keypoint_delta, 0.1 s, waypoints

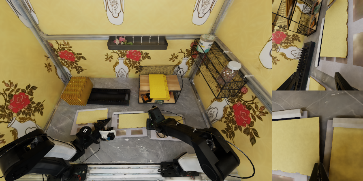R 92 774 344, -22 87 43, 97 23 3, 0. L -172 725 320, 60 31 73, 17 85 -50, 62. Camera 799, 0 77 64, 100 1 0

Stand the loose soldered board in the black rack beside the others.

R502507497499498502499498502 L496496506505501496535479477
